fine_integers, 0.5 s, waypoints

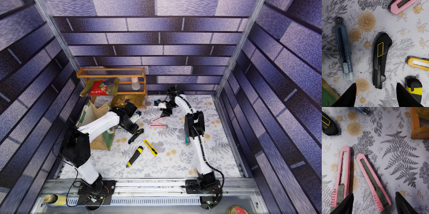R 481 -69 75, 2 56 -83, 100 1 3, 63. L 324 131 96, 19 -11 -98, -57 -82 -1, 59. Camera -136 -59 880, 64 0 -76, -1 -100 0
48072,-6916,7545,-18723,-19031,-6057,6255,32366,13135,9639,29324,-9156,3302,5877

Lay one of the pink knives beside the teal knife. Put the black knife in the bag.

48207,-5604,6317,-17730,-19591,-6233,6292,31814,13043,6632,29370,-9595,2378,5906
